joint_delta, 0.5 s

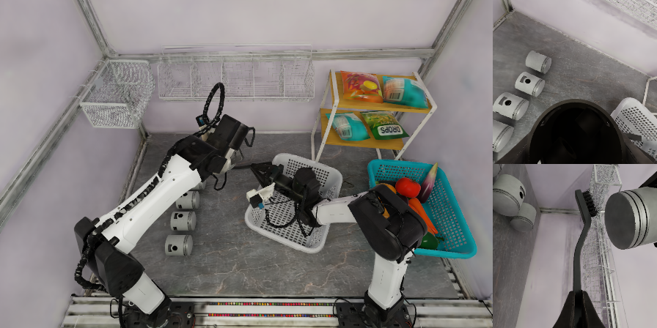R joints 33 109 49 62 -21 -91, 394 28 200, 58 81 4, -5 0 100, 8. L joints -39 92 98 -57 -32 -53, 373 126 298, 73 8 -68, 32 -91 25, 65. Camera -120 39 852, 63 2 -78, 1 -100 -2

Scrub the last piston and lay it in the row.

R433378390501494506492 L500500500500500500485
